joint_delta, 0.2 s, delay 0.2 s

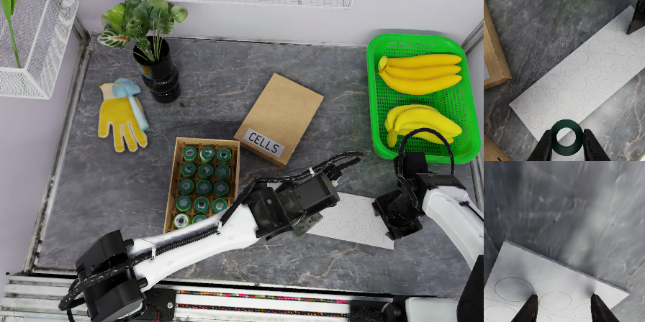R joints 2 90 48 -53 0 67, 218 -297 18, -9 0 -100, -91 -41 8, 49. L joints -62 101 83 -42 -8 -11, 227 -72 140, 33 -36 -88, -75 -67 -1, 30. Camera 43 53 901, 34 2 -94, 6 -100 0

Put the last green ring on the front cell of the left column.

R500503497494500502501 L564194353390510557496
